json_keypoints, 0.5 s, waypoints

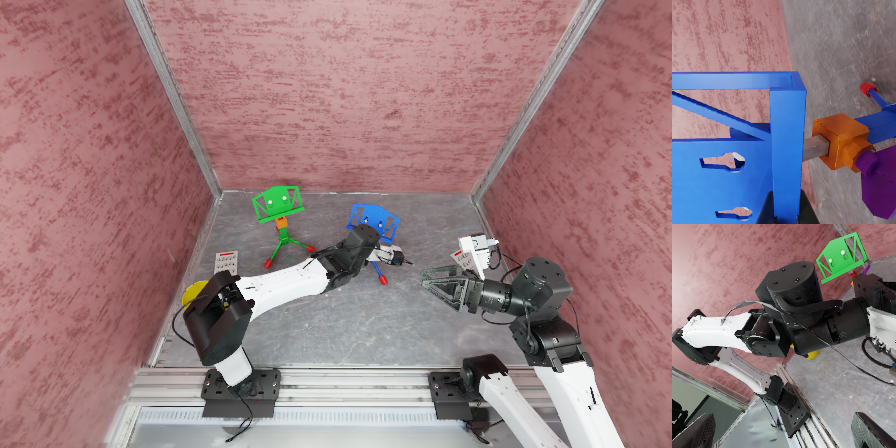R 145 -130 362, 32 94 -9, 64 -29 -72, 85. L 358 -36 235, 84 -36 -41, -38 16 -91, 10. Camera -120 75 863, 63 -2 -78, 0 -100 3
{"right": {"points": [106.9, -242.8, 372.6, 111.8, -114.6, 399.2, 178.8, -144.7, 323.9]}, "left": {"points": [257.6, 7.5, 284.2, 352.3, -33.1, 220.9, 363.9, -38.0, 248.5]}}

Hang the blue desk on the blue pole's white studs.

{"right": {"points": [107.0, -242.9, 372.7, 111.8, -114.6, 399.4, 179.1, -144.9, 323.8]}, "left": {"points": [259.2, 6.6, 280.9, 355.3, -34.8, 221.3, 362.9, -38.3, 239.4]}}
